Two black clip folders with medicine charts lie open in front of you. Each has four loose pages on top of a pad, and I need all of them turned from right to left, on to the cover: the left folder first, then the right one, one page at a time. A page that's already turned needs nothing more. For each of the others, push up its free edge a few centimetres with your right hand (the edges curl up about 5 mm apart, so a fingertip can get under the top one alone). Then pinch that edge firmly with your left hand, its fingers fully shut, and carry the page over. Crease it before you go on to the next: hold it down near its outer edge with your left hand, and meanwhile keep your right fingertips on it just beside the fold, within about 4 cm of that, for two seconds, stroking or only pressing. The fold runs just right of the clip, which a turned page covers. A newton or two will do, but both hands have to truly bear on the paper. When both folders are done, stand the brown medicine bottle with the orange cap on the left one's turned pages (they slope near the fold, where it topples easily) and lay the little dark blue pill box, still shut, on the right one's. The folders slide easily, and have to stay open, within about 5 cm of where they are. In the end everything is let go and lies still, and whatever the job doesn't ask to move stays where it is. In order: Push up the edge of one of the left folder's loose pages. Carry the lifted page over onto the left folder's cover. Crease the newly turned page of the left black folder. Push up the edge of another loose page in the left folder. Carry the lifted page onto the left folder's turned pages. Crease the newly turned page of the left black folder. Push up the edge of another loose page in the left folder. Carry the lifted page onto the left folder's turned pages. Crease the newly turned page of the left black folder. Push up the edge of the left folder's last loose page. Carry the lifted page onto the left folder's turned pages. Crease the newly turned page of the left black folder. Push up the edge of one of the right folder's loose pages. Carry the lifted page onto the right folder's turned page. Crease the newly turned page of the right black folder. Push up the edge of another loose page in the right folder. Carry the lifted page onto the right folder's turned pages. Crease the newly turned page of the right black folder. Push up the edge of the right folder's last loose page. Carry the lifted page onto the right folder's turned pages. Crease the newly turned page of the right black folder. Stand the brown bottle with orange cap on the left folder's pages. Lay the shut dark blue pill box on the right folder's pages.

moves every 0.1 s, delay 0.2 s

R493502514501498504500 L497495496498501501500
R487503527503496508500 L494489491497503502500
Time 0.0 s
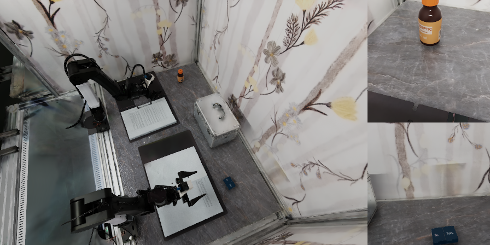C560 R517709294594501535534508406096 L456735453572538558563500422096

R475505551506494515500 L489478483494505504491
R469507564508494521500 L485473476491507506491
R467512571508494526500 L481475472488508510489
R469518567507497529500 L481479469486509513494
R470525564506499531500 L480483467485510515491
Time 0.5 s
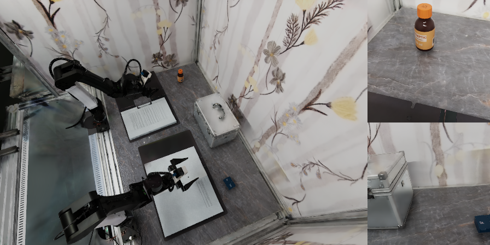C560 R505710318586512550548520414096 L452723448575539553559497419085

R469529565506499532500 L477487465485510516494
R468530567506498531500 L475488465484510517491
R467527568507497530500 L474486465485510516493
R466525570508497530500 L474482465485510515490
R465524572509496529500 L473480464485510514493
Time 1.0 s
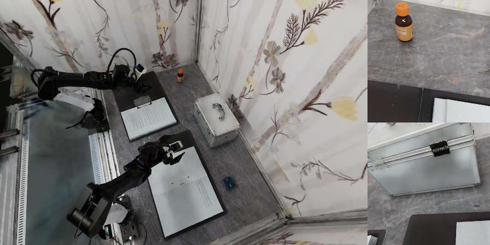C560 R492718347571535561547541422096 L447711439576552539550492414072

R464525574509495529500 L475483468486509513493
R462528575509493529500 L477486471488508512500
R466525566508494526500 L481493477490506510500
R469521556508494523500 L485495481493504508500
R477514540506496518500 L489497488495503505500
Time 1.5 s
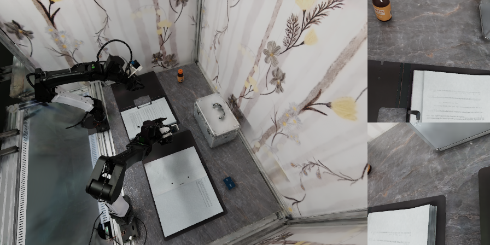C560 R477729380548550572535564432096 L440701428572566522541485410061

R483509531505497514500 L493497492497502503500
R490504519503498509500 L495496496
R494502511502499505500 L497494497
R496502506 L498492498
R498501505 L499492498
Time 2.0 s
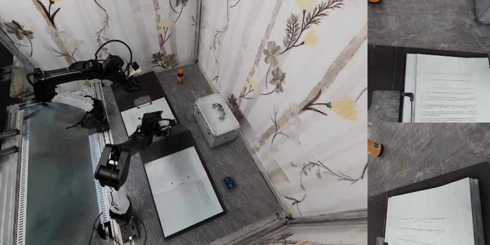C560 R471733391537553576526573437096 L438702425568571517540484410061

R498501505 L499493499
R498501504 L499496499
R498501504 L499498499
R499501502
hold
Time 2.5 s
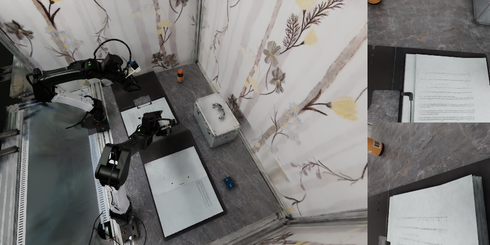C560 R471734392537553577526573437096 L437700425569570517540483410061

hold
hold
R500502504
R499504508502500500500
R499510507
R499514504
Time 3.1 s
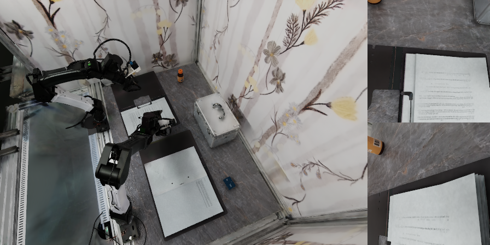C560 R470734393536553577525574437096 L437700425569570517540483410061

R499513503
R499512502502500499500
R499511499501500499500
R499512497499500500500
R499511495
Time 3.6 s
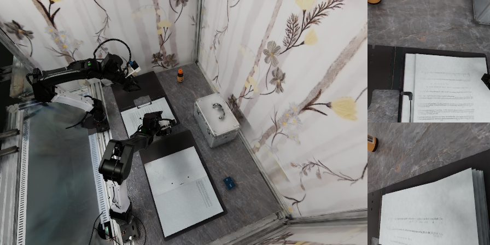C560 R470740395536553577525574437096 L437700425569570517540483410061

R499512494498500500500
R498513493497500500500
R498514492497500501500
R498512492
R498511492
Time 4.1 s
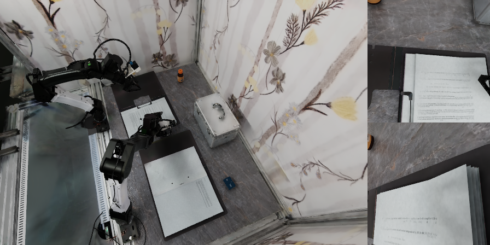C560 R470742394535554576525573437096 L437700425569570517540483410061

R498510492
R498509493
R498509493
R499508494
R499508494
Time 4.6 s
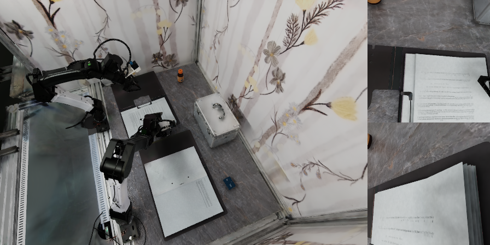C560 R470742394535554576525573437096 L437700425569570517540483410061

R499508494497500500500
R499508494496500500500
R499508495496500500500
R499508495496500501500
R499508495496500501500
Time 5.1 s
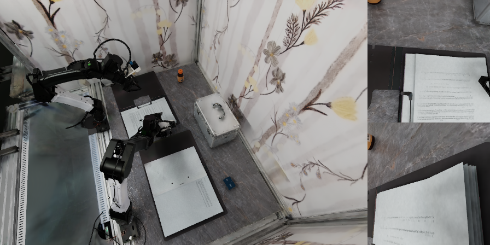C560 R470742394536553577525574438096 L437700425569570517540483410061

R499508495496500500500
R499507496497500500500
R499506496497500500500
R499506496497500500500
R499506496497500500500
R499506496
R499506496
R499506496
R499506496
R500506496
R500505497
R500505497
R500505497
R500505497
R500505497
R500505498
R500505498
R500505498
R500505498
R500505498
R500505498
R500502499500500500500
R500499500502500500500
R501494499
R502489499
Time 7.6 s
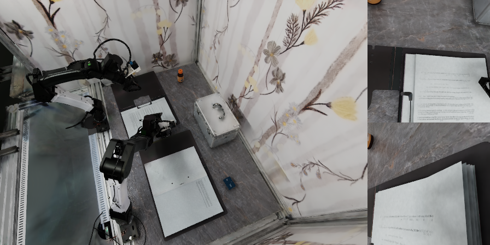C560 R470742393536553577526573437095 L437700425569570517540483410061

R503486500
R503483502
R503483505503500499500
R502482507505500499500
R503480510507499499500
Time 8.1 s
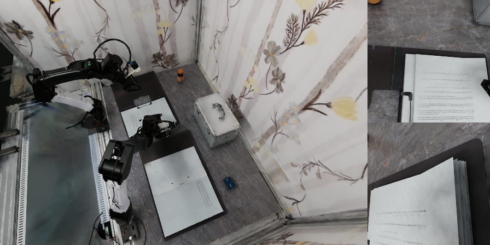C560 R469743391535557574525570434095 L437700425569570517540483410061

R503480510507500499500
R503479511507500498500
R502479511508499498500
R504480511508500498500
R503480511507500498500
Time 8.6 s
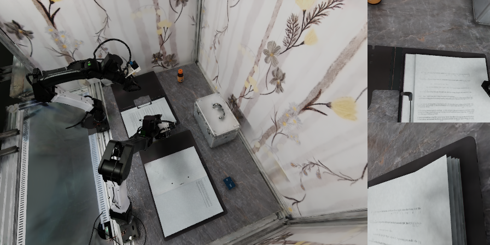C560 R469743391535558574525570433095 L437700425569570517540483410061

R502481510507499499500
R502482510507499499500
R502482509507499499500
R503483509506500498500
R502483509506500498500
R503483509506500498500
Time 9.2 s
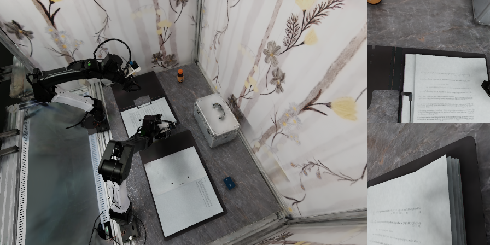C560 R469743391535558574525570433095 L437700425569570517540483410061

R503484508506500498500
R503486506505500499500
R502489504504500499500
R502492503
R502495502
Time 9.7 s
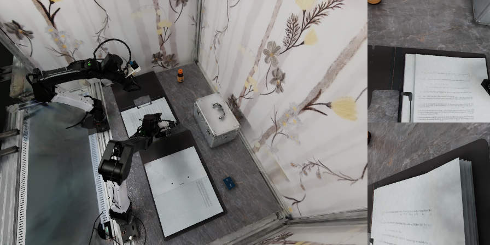C560 R469741392534555576526572436095 L437700425569570517540483410061

R502498500
R501500499
hold
hold
hold
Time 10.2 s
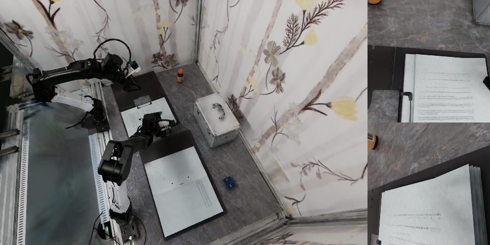C560 R469739393535553577526574437095 L437700425569570517540483410061

hold
R499502499
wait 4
R493501501498497496500 L497503495498500501500
R487501503496493492500 L494505490497500501500
R481501504497492493500 L488510481494501503500
R476501505497492495500 L482517474492501505500
R476501505498494497500 L478525470489501508505
R479501504499495499500 L475531469488500510505
R487499507499499500500 L474532470488499510506
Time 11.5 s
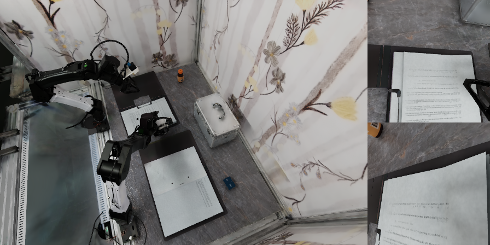C560 R465739395532553578535570438095 L436699418572569512536478409062

R492496510500502501500 L474531470488499510500
R495491514500503503500 L474530472489498510505
R495489515501503504500 L474530474490497510500
R495487513500503507500 L474531475490497511505
R495486511499503509500 L474531476491496511500
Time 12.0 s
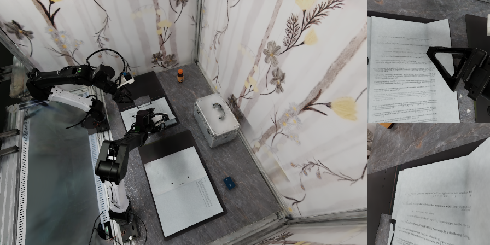C560 R460734400530551581537572441095 L428705402569573496531466411071

R493483514499503511500 L477527481492495510500
R491478516500502513500 L480525486494495509500
R489485516500500512500 L485522495496494508500
R488495513499499511500 L488520498498494507500
R489505509498498509500 L491517502500495507500
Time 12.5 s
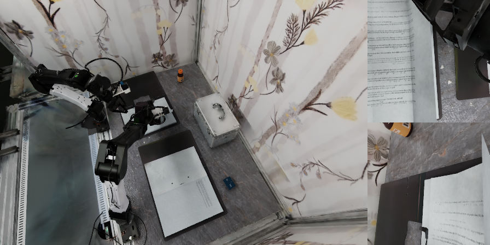C560 R460723407528550582528577443095 L421711392564576485531457415073

R489510507497498508500 L492515504501496506500
R491514504496498506500 L493514507502496505500
R493515503496499505500 L494513507503497505500
R494517502496499504500 L494513507503497505500
R495517502496500504500 L494514507503497505500
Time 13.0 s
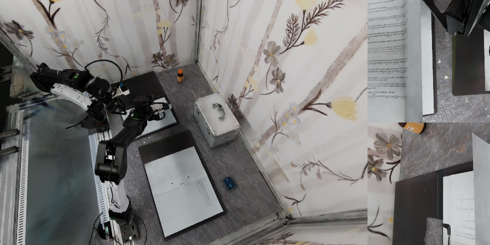C560 R458719409524550583525580445095 L420711390563576484533455417073

R495516503497500503500 L494512506503498505500
R495515503497500503500 L496508504502499503500
R495515503497500502500 L498503502
R496515501497500502500
R498510500
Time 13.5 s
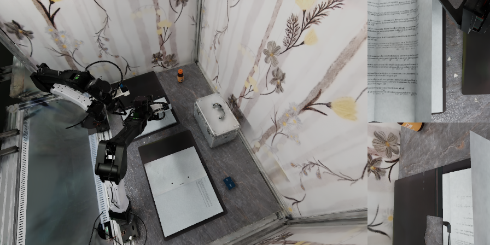C560 R457720409523551583524579444095 L419714392560579487537459417073

R500504500
hold
hold
hold
L508506498499501497500
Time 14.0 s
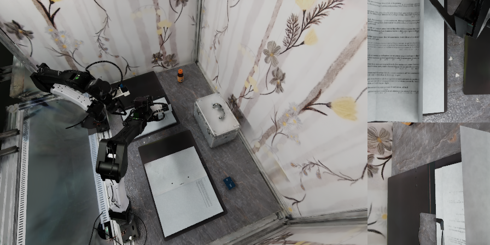C560 R456723409522554581522578442095 L418715392560579488537459417073

L515512496499501495500
L519518497498500494500
L521517498498499492500
L520521494498498493500
L517525488498499494500
L512524487499500497482
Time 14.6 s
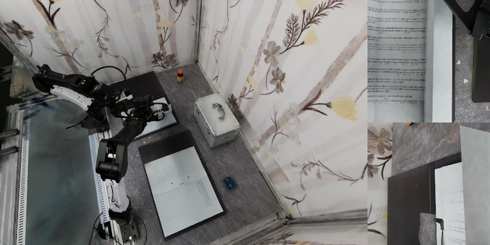C560 R456723409522554581522578442095 L421725392561579489538459417073

L507520489499501499482
L505509495499500499467
L503503498499500499476
L503499499499500498465
L503499499499500498476
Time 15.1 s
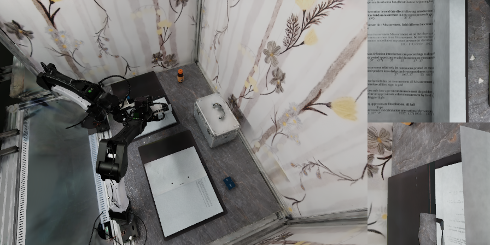C560 R456723409522554581522578442095 L422735389558580488537461416033

L502499499499500498478
L502499500499500498490
L498502501500500501500
L496504502501501503500
R502499495 L491498503501503505500
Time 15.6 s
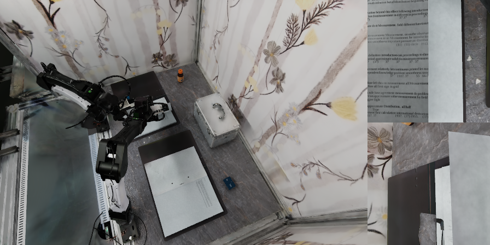C560 R456723409522554581522579442095 L422735389559579487536459416000

R503499489 L486492505502505506500
R504499484 L489476512501502503500
R503499479 L495463517499498499500
R504492482 L496472512
R504482489503499499500 L498482504
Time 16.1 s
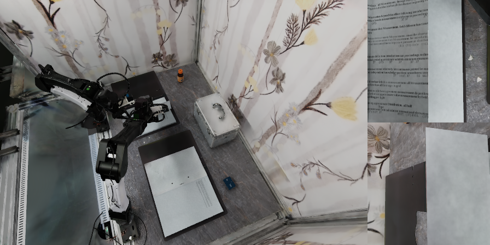C560 R456728407521556580522577440095 L421729393559580489537461416000

R503479494504499498500 L498492499
R501483494504499498500 L499493498
R501486494503499498500 L499493497
R501487493 L499493497
R502487495 L500494497
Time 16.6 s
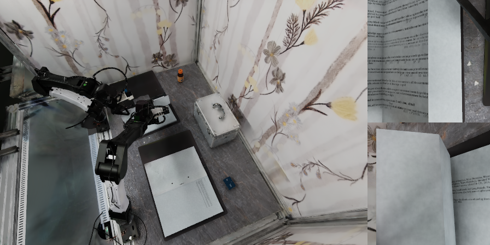C560 R457726405521555581522578441095 L420727395560580490538460417000

R502490497 L500496498
R501497498 L500497498
R500504499 L500498498
R500506499
R500504500
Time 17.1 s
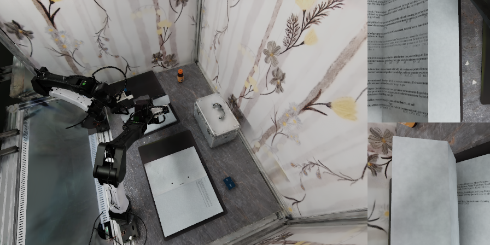C560 R457722404521552583524579444095 L420725395560580489538460417000

R500504500
R500504500
R500503500
R500504500
R500504500
R500503500
R500503500 L491497500500507502500
R500503500 L481495500501514505500
R497504501498500501494 L476486507501519504500
R494505501497500501494 L473480511501522503500
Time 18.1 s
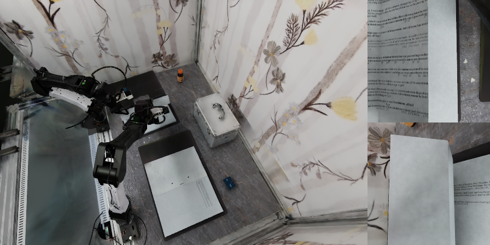C560 R457722404521552583524579444095 L419724395559580488536460416000

R488507504496499501483 L475479521502520500500
R483508507496498501486 L478481526504519497500
R476509511495498502476 L481490536507515497500
R471511512494497502482 L484495544509512497500
R469514512492497502475 L484506550510508498500
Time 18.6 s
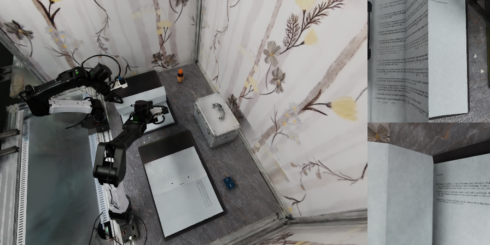C560 R455724404520555581524577442073 L412715409558580487532463413000

R471515511492498502484 L485512554512505498500
R473517510491499502479 L486521551512503499500
R473518509491499502486 L488526549511501500500
R473519509491499502482 L489532544512501502524
R473519508491499502489 L489535543515500503524
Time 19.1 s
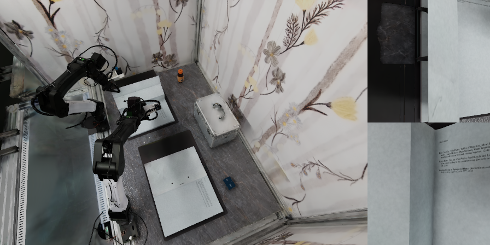C560 R442728409512562577527573437031 L403720432555583496536472411000

R473520508491500502487 L483530552522500508535
R473520508491500501492 L476526561528499512520
R473520508491500501492 L475527562529498513527
R474521507491499501500 L476533556528497513517
R474522506491499501500 L481538539521497511509
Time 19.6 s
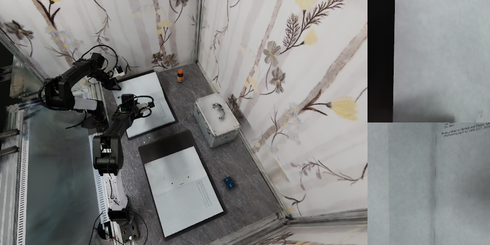C560 R432733413508569572529568433012 L399729449551585514538492408046

R475523506491499501500 L485538527516496509500
R474524506491499501500 L490533514510496506500
R473524506491499501500 L494529504505497504500
R476522504492500501492 L495527497500497502500
R480520502492500501492 L496528492496498502500
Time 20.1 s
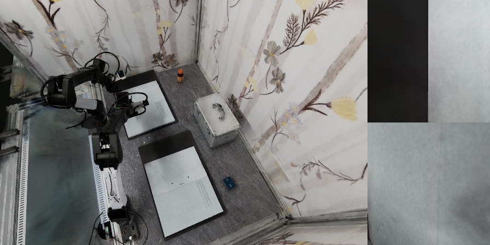C560 R421740418503575566532562428008 L394743458543584532538515409058

R486517500493501501500 L493528488494497504500
R490514500495501501500 L491527485493497505500
R493511499496502501500 L491520489495497505500
R495509499497502501500 L492515492496497504500
R495507500 L494511495497498503500
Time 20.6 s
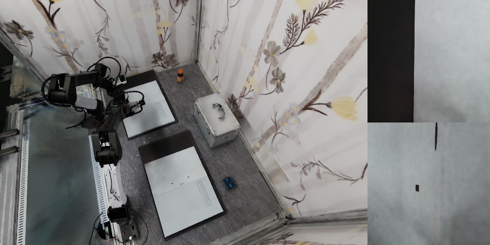C560 R416744418501578562533558426000 L393750455540587528539512409059

R495506500 L495510495498498503500
R495506500 L496510495498498502500
R495506500 L496509495498498502500
R496506500 L496508496498498502500
R498505500 L497507496498498501500
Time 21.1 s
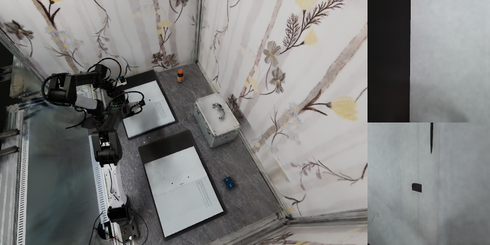C560 R415744419501579561532558425000 L392751455539587528538512409059

R500502500 L497506496498498501500
L497506496498498501500
R502498500 L497506496498498501500
R502498501 L497506496498498501500
R501498501 L497506496498498501500
